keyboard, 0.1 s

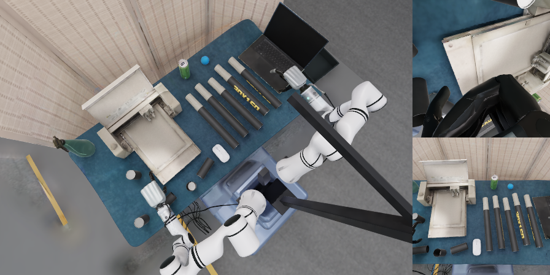R 363 1047 510, -68 73 1, -54 -51 67, 98, tips -30 72 134, -35 159 137, -36 83 85, -46 84 66, -63 80 59. L -233 1079 10, 8 80 60, -53 -47 70, 95, tips 9 72 135, 19 156 142, 23 80 81, 36 84 68, 53 80 60. Camera 1258, 0 98 20, 100 0 0

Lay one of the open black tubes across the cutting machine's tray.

R> a5 r2 w11 k2 e1 x9 index 0 -1 0 L> f3 s6 k3 q1 l1 x9 thumb 0 1 -1 index 0 -1 0
